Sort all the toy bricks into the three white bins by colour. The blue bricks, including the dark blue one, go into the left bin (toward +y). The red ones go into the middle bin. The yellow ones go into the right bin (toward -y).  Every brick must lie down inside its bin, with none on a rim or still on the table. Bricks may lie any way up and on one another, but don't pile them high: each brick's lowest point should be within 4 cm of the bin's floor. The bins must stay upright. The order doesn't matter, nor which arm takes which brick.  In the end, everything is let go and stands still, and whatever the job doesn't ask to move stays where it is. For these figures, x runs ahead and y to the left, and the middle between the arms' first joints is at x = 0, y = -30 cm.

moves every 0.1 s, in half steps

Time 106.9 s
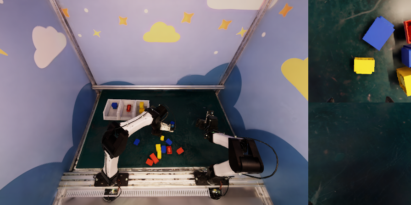C552 R598711371519562576597502474097 L512706344527596498484502401051

L494510487493504503500
L492510486493504503500
L491508487493502503500
L493508489495502504500
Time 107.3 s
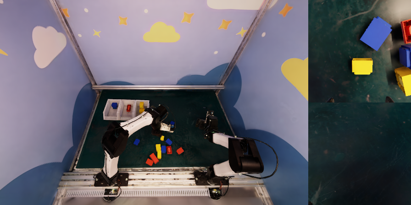C552 R598711371519562576597502474097 L512706343527596496483501402051

L494508491
L494508494
L495504497
hold
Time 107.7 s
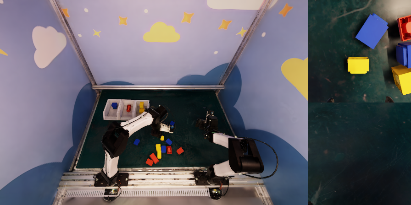C552 R598711371519562576597502474097 L511707342525597495482499402051

hold
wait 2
L509522501
L514542500
L514542500
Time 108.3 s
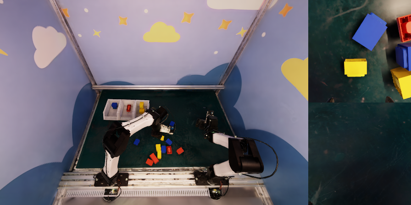C552 R598711371519562576597502474097 L511710341524597493481498402051

L518542504
L520534510505498496500
L520530513506496494500
L518530509505496496500
